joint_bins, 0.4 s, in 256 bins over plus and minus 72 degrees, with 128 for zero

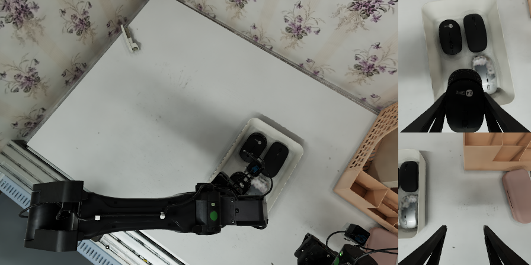R joints 9 70 45 -37 7 11, 289 -273 112, 49 -3 -87, -5 -100 1, 64. L joints -56 111 81 -39 -18 -42, 294 -30 82, 46 -10 -88, -17 -98 3, 58. Camera 201 23 809, 22 15 -96, 55 -83 0

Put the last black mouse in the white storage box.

128 129 128 128 128 128 178 126 129 130 126 126 124 134
